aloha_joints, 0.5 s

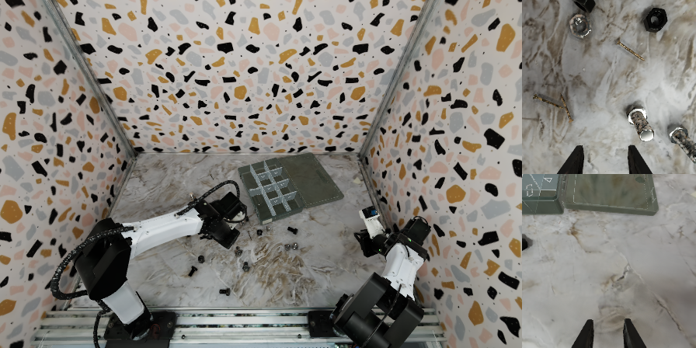R joints -45 66 38 -38 -40 -56, 246 -397 123, 68 24 -69, 33 -94 0, 25. L joints -46 98 67 -46 -2 -9, 252 54 83, 20 -15 -97, -59 -81 0, 35. Camera -131 -47 883, 65 -2 -76, -1 -100 1
[-0.799, 1.704, 1.175, -0.796, -0.039, -0.163, 0.37, -0.787, 1.149, 0.665, -0.666, -0.704, -0.974, 0.26]

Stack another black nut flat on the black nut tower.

[-0.886, 1.980, 1.544, -0.906, -0.123, -0.474, 0.37, -0.787, 1.149, 0.665, -0.666, -0.704, -0.974, 0.26]
